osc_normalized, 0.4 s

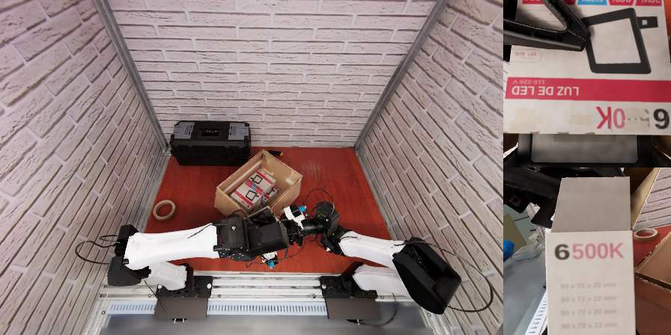R 143 -19 196, -12 99 -7, 96 10 -25, 38. L 154 39 262, 70 -20 -69, -25 83 -50, 90. Camera -128 71 893, 63 -1 -78, 0 -100 2

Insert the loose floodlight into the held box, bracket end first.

[0.000, 0.001, -0.004, -0.004, 0.008, -0.001, 0.26, -0.006, -0.003, 0.001, 0.011, -0.001, -0.012, -1.00]
